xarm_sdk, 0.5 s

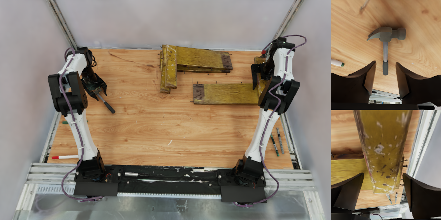R 448 -473 55, 8 -8 -99, -8 -99 8, 86. L 386 360 41, -2 0 -100, 69 -72 -1, 41. Camera -179 6 934, 48 2 -88, 3 -100 -1
right.set_servo_cartesian([448.5, -472.7, 55.1, 175.5, -4.7, -4.3])
right.set_gripper_position(850)
left.set_servo_cartesian([386.3, 360.4, 40.7, -179.2, 1.1, 43.7])
left.set_gripper_position(401)

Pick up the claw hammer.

right.set_servo_cartesian([446.2, -472.6, 48.3, 175.2, -5.7, -4.1])
left.set_servo_cartesian([386.3, 360.4, 40.7, -179.2, 1.0, 43.7])
left.set_gripper_position(398)
